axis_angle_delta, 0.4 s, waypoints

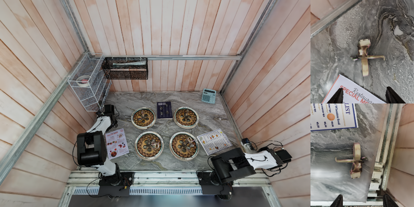R 99 -507 88, 38 -18 -91, 15 -95 25, 48. L 337 411 77, 29 40 -87, 80 -60 -1, 51. Camera -138 49 907, 64 1 -77, 0 -100 -2

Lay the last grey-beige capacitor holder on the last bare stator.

right position: 0.7 -0.1 -3.7; rotation: 0.40 0.47 -0.79 0.5; gripper: 4.8
left position: 0.6 1.0 -3.6; rotation: -0.07 0.02 -1.00 2.9; gripper: 5.2
